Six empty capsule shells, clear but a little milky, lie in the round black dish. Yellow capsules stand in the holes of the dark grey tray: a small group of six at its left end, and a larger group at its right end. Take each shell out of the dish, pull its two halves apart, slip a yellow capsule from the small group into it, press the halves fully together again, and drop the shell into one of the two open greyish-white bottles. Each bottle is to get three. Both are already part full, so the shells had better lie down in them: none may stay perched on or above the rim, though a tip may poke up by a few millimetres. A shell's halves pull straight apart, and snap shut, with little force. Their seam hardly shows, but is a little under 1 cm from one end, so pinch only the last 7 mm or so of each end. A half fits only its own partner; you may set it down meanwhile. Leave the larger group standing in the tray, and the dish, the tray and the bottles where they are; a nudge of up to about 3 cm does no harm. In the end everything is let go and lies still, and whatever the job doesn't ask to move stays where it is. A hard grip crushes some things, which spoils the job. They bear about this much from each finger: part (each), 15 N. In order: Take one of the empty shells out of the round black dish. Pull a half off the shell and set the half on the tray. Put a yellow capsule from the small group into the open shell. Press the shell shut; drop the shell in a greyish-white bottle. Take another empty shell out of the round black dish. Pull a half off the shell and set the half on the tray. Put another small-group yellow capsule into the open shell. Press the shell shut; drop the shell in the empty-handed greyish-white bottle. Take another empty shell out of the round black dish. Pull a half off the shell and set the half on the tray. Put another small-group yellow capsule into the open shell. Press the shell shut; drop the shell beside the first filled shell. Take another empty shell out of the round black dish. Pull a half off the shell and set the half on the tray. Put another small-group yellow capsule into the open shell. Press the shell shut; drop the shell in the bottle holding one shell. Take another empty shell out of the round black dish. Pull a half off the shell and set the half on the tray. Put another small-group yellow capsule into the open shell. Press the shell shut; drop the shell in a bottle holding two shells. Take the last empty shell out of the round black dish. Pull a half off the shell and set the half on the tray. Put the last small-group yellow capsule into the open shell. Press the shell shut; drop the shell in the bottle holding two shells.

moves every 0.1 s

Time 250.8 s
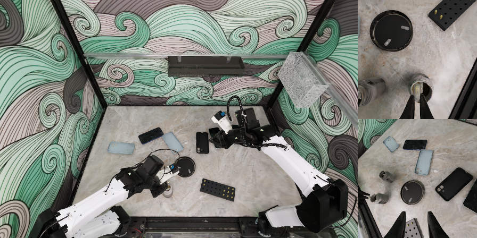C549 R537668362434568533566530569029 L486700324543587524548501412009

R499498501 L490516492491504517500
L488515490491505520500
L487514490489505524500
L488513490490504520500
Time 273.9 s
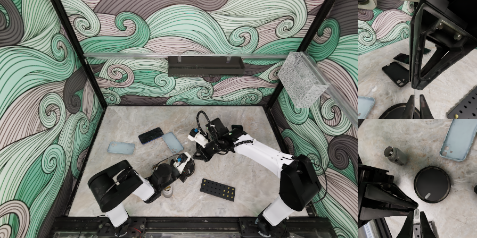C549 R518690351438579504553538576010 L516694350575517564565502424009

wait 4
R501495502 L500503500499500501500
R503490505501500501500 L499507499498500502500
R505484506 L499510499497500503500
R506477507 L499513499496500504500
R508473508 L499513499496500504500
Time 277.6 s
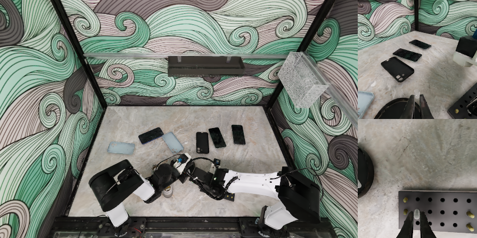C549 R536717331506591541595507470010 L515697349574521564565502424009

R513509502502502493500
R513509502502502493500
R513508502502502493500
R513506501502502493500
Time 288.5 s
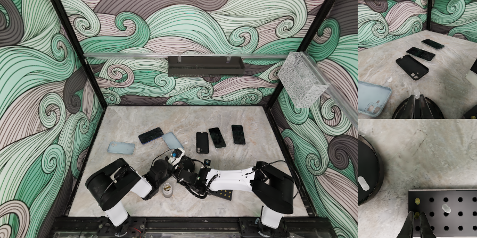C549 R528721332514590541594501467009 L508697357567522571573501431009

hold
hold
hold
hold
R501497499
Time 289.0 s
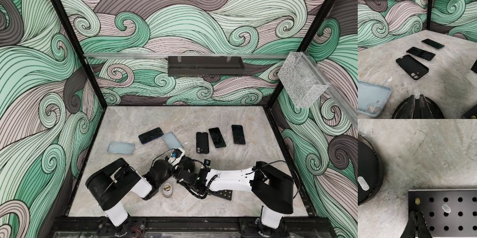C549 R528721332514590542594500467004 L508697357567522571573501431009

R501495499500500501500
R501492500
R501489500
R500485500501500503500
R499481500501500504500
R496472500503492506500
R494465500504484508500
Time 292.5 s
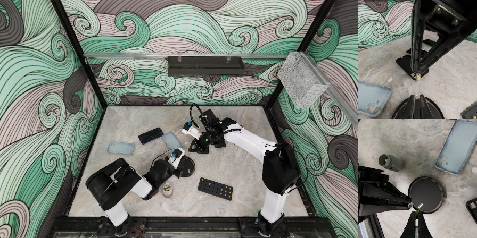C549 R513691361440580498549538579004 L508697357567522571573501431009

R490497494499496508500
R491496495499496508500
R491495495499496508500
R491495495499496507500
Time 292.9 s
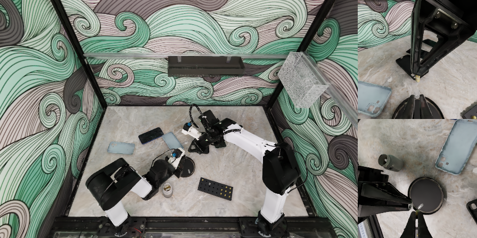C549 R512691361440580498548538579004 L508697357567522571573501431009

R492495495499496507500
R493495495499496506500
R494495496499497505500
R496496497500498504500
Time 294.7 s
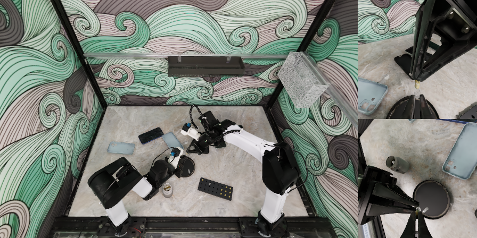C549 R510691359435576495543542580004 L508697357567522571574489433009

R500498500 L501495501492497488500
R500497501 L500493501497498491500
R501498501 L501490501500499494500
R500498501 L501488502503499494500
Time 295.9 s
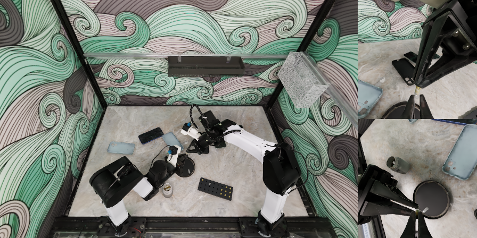C549 R510690359435576496543542580004 L508694357568516572573479435009

hold
L500499501
L500498501
L500497501501499499500
L500496501
L500496501
L501496500
R501500501500500499524 L501496500
R501500501500500499524 L501497500
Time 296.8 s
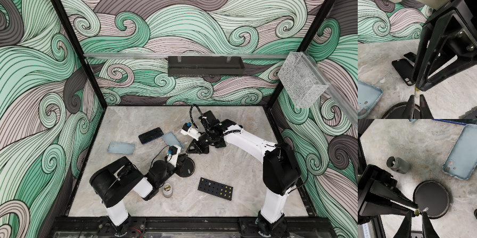C549 R510690359435576496543542580014 L508694357568515572573479435009

R500500501500500500513 L500497500
R500502500 L500498500
R501503499
R501502499
R500499499 L500503500499500501500
R500495499501500501500 L499506500498500502500
R501487498503500502500 L499510499497500503500
R501479498505500503500 L499512499496500504500
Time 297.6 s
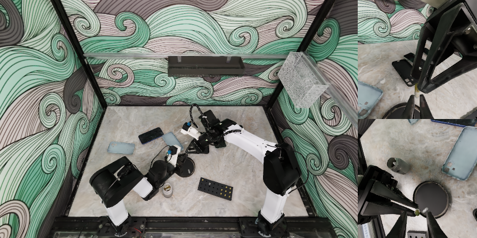C549 R510688360435576497543541581027 L508694357568515572573479435009

R510480498506507501500 L499513498500501509500
R520486498505514499500 L498512498504502514500
R525499493504520496500 L498509498508503518500
R524508491503523495500 L498507498511504520500
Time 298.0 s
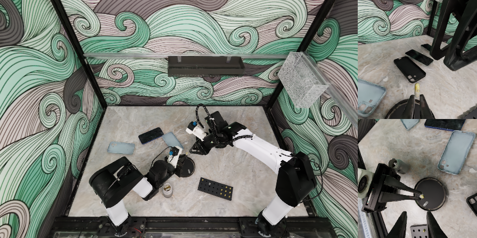C549 R516684356436576508553536577027 L508696357567519572574489434009

R521514491503525494500 L498504498509503515500
R518515491503526494500 L499505498505502511500
R516515492504527495500 L499505499502502507500
R517514493504528495500 L499504499501501505500
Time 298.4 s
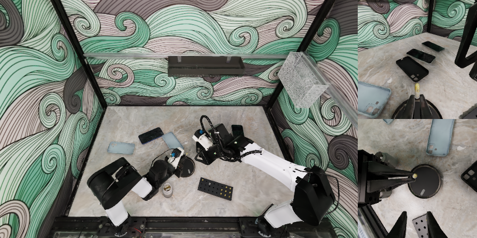C549 R521688350444581520569531566027 L508696357567520572573499432009

R517515493504529495500 L499503499500501503500
R517514494504530495500 L500503498500501503500
R517515493503530494500 L500502499
R518516493503531494500 L500502499
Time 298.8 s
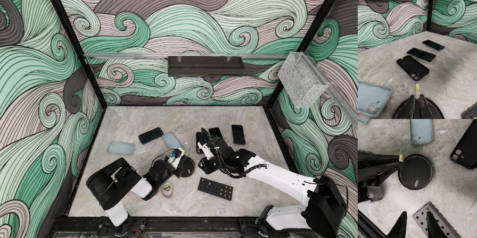C549 R526692343457584533584524548027 L508697357567521571573501432009

R520517493502531494500
R522519491502531494500
R523519491501532494500
R525520489500532493500
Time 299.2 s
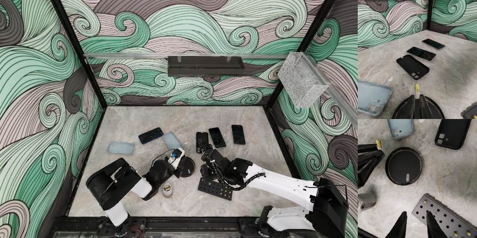C549 R529697337473586543595519523027 L507697357567522571573501432009

R525522489499532492500
R527525489499532491500
R526531490498532490500
R526534491497532490500
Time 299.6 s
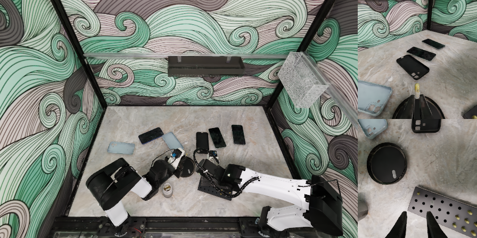C549 R533703332489588545599514497027 L507697357567522571573501432009

R522536496497531490500
R518533499498529491500
R513524502500523493500
R508516504502515496500
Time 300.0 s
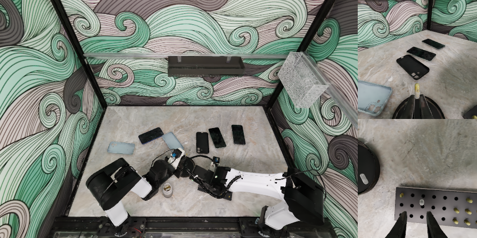C549 R536713331506591541596506473027 L507697357567522571573501432009

R506512505504509497500
R506513505504505497500
R506513505503503496500
R509514503502502494500
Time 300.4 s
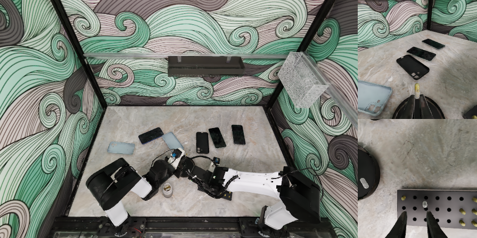C549 R535714331506591541595508469027 L507697357567522571573501432009

R511516502501502493500
R512516501501502492500
R513516501501502492500
R513515501501502492500
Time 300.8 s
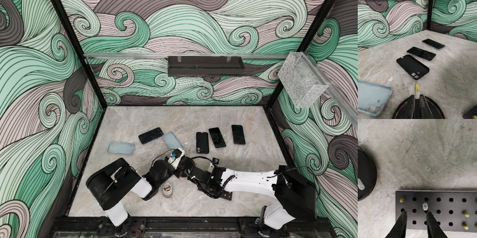C549 R535716331507591540595506468027 L507697357567522571573501432009

R513514501501502492500
R513513501501502492500
R512511501502501493500
R512509501502501493500
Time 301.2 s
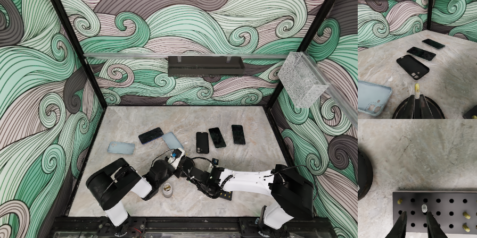C549 R535718331509591540595505468027 L507697357567522571573501432009

R512508501502501494500
R512508501502501494500
R512508501502501493500
R511507501502501494500
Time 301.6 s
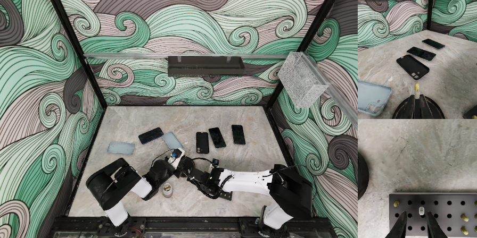C549 R536719331511591541595503468027 L507697357567522571573501432009

R507505501501501496500
R505502500
hold
hold
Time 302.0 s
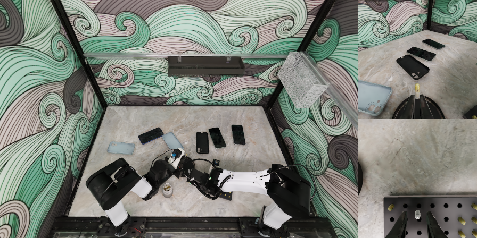C549 R538720332514590542595501467027 L507697357567522571573501432009

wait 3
R502501499
R502501499
hold
hold
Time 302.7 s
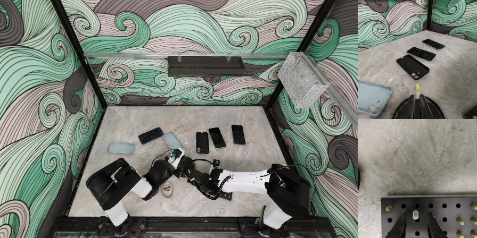C549 R539720332514590541594500467027 L508697357567522571573501432009

hold
hold
R499500500500500500481
R499500500500500500481
R499500500500500500491
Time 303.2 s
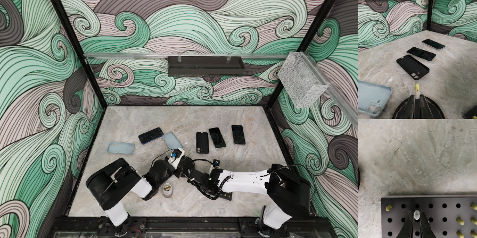C549 R539720332514590541594500467010 L508697357567522571573501432009

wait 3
R498496501501500502500
R497491501502500504500
R495487502502500505500
R494483503503500506500
R490475503504492507500
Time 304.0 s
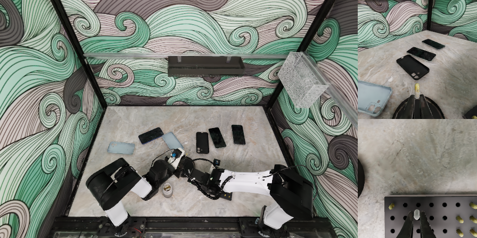C549 R538719332513590542594502467010 L508697357567522571573501432009

R487468502504484508500
R485462502504477509500
R485463500504473508500
R482467501502470507500
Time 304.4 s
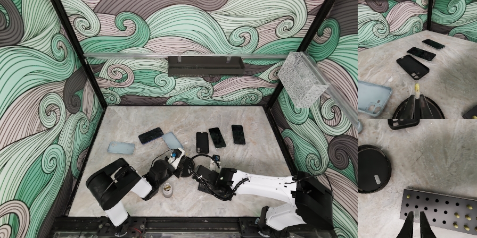C549 R535707332497588548598511486010 L508697357567522571573501432009

R481469504502470507500
R479470510501469508500
R475468513502468510500
R471467518502467512500
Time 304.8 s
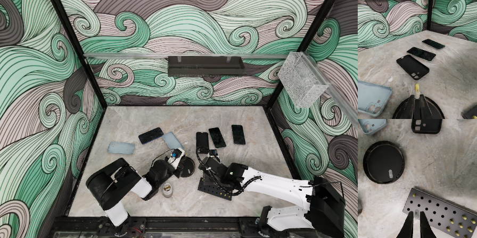C549 R534702335484589543599513510010 L508697357567522571573501432009

R466464522503466514500
R463462525503465515500
R462463526503465515500
R463467526503464515500
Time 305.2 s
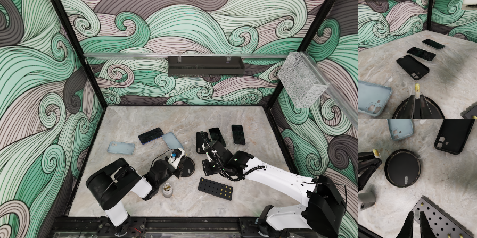C549 R529695343467588535592521533010 L508697357567522571573501432009

R464470526502464515500
R465470526502464515500
R465469525502464515500
R467471522501463515500
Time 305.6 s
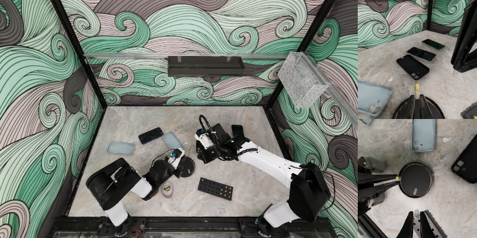C549 R523691354452585522578530555010 L508697357567522571573501432009

R469473518500465514500
R475477510500472512500
R476483504500474512500
R478486500499476511500
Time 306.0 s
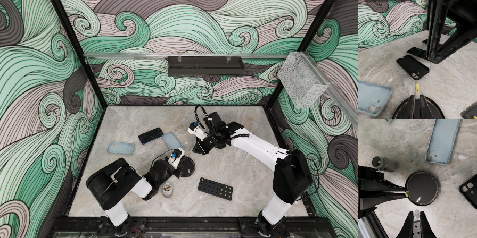C549 R517689360444582507561535571010 L508697357567522571573501432009

R478488503499478511500
R481488503499482510500
R485489498500487510500
R486490495501491509500
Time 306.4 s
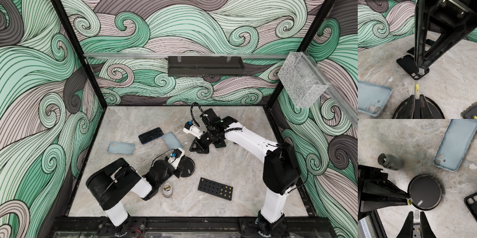C549 R514690361442581498551538577010 L508697357567522571573501432009

R487491495501493509500
R486493495501494508500
R487495496501495508500
R486496496501495508500
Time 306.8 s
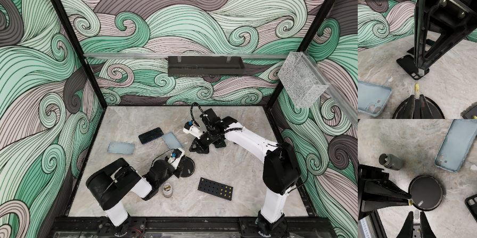C549 R514690361441581498550538578010 L508697357567522571573501432009

R487496496501495508500
R487494496501496508500
R488493497501496508500
R489492497501496508500
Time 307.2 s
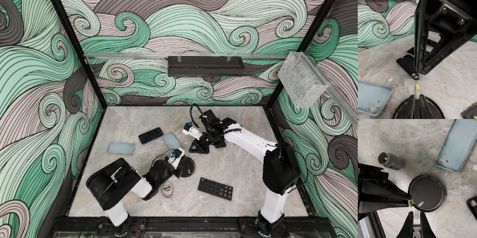C549 R513691360441581498550538578010 L508697357567522571573501432009

R489491498501496508500
R489491497501496508500
R490491497500497507500
R493493498500497505500
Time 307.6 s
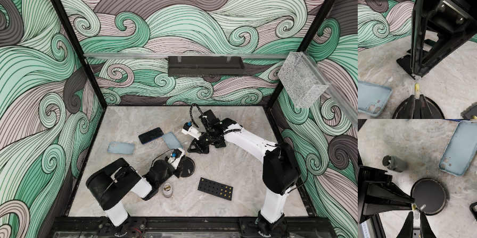C549 R512690360438578497547540579010 L508697357567522571573501432009

R496494499500498503500
R498496500
R499497500
R500497501
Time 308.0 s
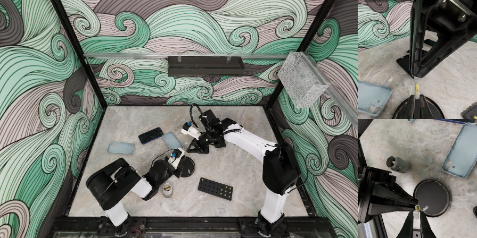C549 R511689360436577495544542579010 L508697357567522571573501432009

R500498501
R500498501
R500498501
R500498501
R500498501
R500498501
R500498501
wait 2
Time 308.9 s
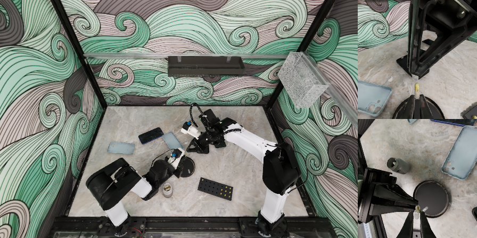C549 R510689360436576496544542580010 L508697357567522571573501432009

hold
hold
L500500500497499497500
L501500500495499494500
L501498500494498491500
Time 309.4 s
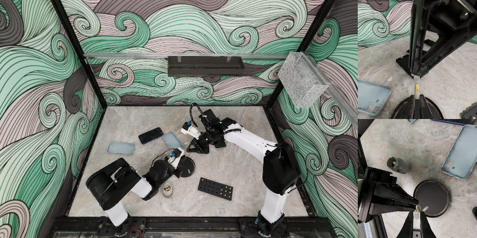C549 R510689360436576496544542579010 L508697357567522571573499432009

L501497501494498490500
L501495501496499492500
L501496501498499494500
L501494501501500496500
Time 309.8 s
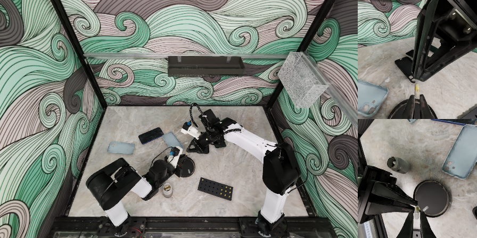C549 R511689360436577495544542579010 L508695357567519572574490433009

L502492501502500496500
L501494501502500497500
L501497501
hold
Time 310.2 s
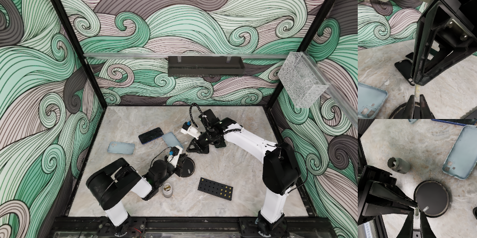C549 R510689360436576495544542580010 L508693357567516572574490433009

hold
hold
hold
L501497501
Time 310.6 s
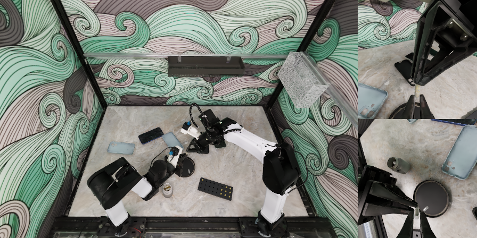C549 R510689360436577496544541580010 L508694357567516572574490433009

L502494502502500498500
L502493502502500498500
L503491503502500497500
L503492503502500498500
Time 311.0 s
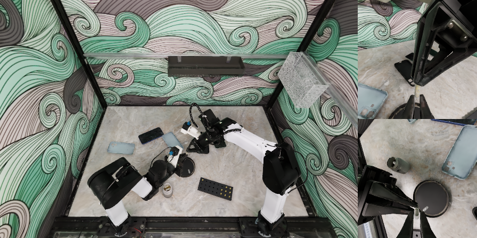C549 R510689360436577496544541580010 L508693357567516572574489433009

L503492503502500498500
L503492503502500498500
L503492502502500498500
L503492502502500498500
L502492502502500498500
L502493502
L501495501
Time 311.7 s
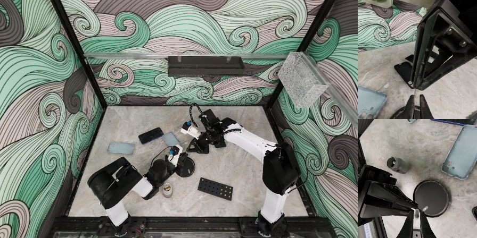C549 R510689360436577496544541580010 L509692358568514572574489433009

L501496500
L501497500
L501497500
L501497500
L501497500
L501497500
L501497500
L500497501
L500497501
L500497501
L501499500
L500501500500500501500
L500503500
L500505500498500502500
R500501500500500500520 L500505500
R500501500500500500520 L500505500
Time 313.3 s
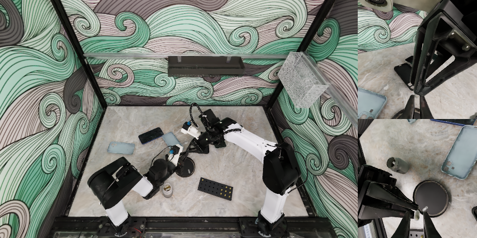C549 R511689360436577496544541580018 L509691358568513573574489433009

R500501500500500500512 L498508498498500502500
R500501498 L497510497497500503500
R500501498 L497510497497500503500
R500501498 L497510497497500503500
R500499498 L497515497496500504500
R500497498500500500500 L496519496494500506500
R501491498502500501500 L496522496493500507500
R501484498504500503500 L495525495493500507500
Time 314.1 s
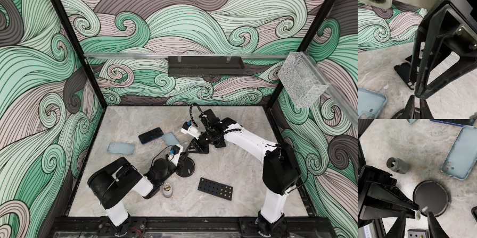C549 R511688360436577496544541580029 L509692359567515572574489433009

R502469497507500505500 L490522494492501508500
R502456496510500507500 L485519492492502509500
R508448501512502508500 L476518490489504512500
R514449506512504508500 L471519487488506514500
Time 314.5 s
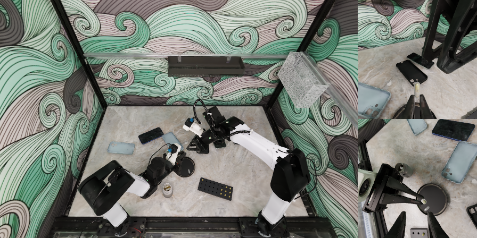C549 R512677359431573503542536583029 L505690359567518572574489433009

R513462507509504506500 L476524486488506514500
R521474517507507504500 L476532482484509518500
R528482524505510503500 L474538479481511521500
R528485524504510502500 L474534481482510520500
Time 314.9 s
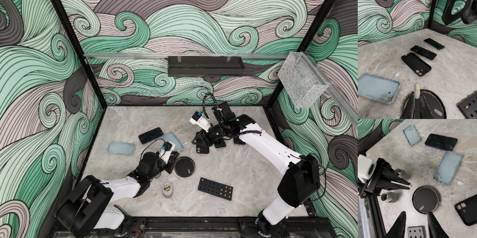C549 R518670363430570512547533582029 L497690357568530567572492431009

R528487524503510502500 L473529479482512520500
R526489522503509502500 L472528478480513522500
R523491519503508501500 L466527476478514524500
R519491516503506501500 L465526472477515525500
